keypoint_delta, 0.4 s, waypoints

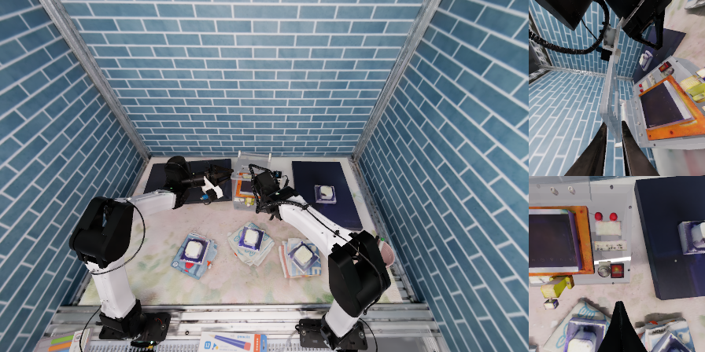R 45 665 417, 8 84 54, 99 -1 -12, 0. L -123 580 493, 97 3 23, 2 98 -19, 20. Camera 800, 1 77 64, 100 -1 0

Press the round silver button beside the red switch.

R500500500499500501499501501 L502548491499491506503500482
